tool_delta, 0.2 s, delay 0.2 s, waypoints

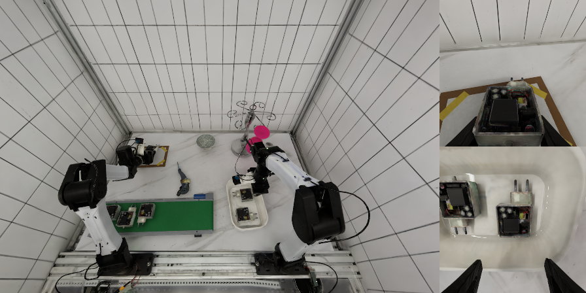R 159 700 342, -10 99 -3, -10 2 99, 73. L -418 740 584, 14 46 88, 99 -1 -16, 59. Camera 800, 0 76 65, 100 0 0

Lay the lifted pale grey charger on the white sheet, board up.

R500500500500500500499 L498489500505501498486
